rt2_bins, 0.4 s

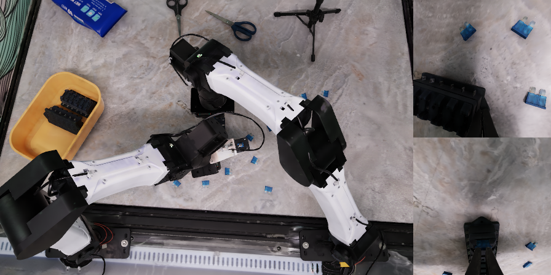R 317 0 52, -2 -6 -100, 1 -100 6, 4. L 226 2 20, 31 -35 -88, -94 -22 -25, 0. Camera -2 -5 845, 31 3 -95, 1 -100 -3

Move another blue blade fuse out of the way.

0 118 110 150 128 126 92 245 138 115 152 110 114 129 255
